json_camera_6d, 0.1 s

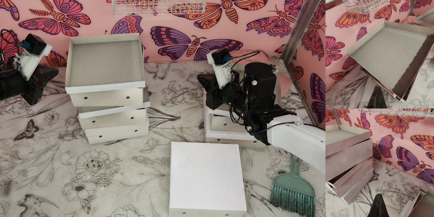R 106 -81 789, -62 -44 65, 77 -50 40, 0. L -268 -87 704, 53 -31 79, 72 66 -22, 0. Camera 803, 1 -62 -78
{"right": {"position": [0.106, -0.081, 0.789], "rotation": [-0.155, -0.744, -0.650, 0.767, -0.505, 0.395], "gripper": 0.000}, "left": {"position": [-0.268, -0.087, 0.704], "rotation": [0.449, -0.683, -0.576, 0.717, 0.660, -0.224], "gripper": 0.000}}

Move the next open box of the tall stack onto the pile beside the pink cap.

{"right": {"position": [0.038, -0.104, 0.799], "rotation": [-0.093, -0.717, -0.691, 0.734, -0.518, 0.439], "gripper": 0.000}, "left": {"position": [-0.283, -0.104, 0.747], "rotation": [0.543, -0.524, -0.656, 0.551, 0.812, -0.193], "gripper": 0.000}}
